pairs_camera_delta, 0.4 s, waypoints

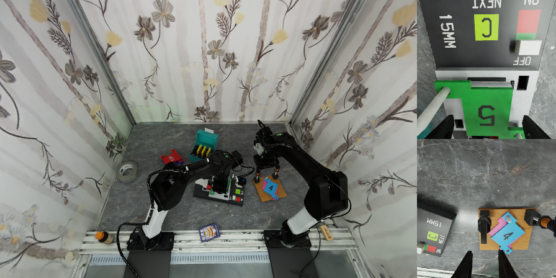R 269 143 861, -1 57 82, 98 -17 13, 29. L 64 237 876, 3 63 78, -19 76 -62, 79. Camera 908, 0 -63 -78

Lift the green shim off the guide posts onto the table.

R: position x=+0 y=+0 z=+0 rotation rx=+0.0 ry=+0.0 rz=+0.0 grip=+1 | L: position x=-2 y=+6 z=+7 rotation rx=-0.5 ry=-0.8 rz=+0.6 grip=-15
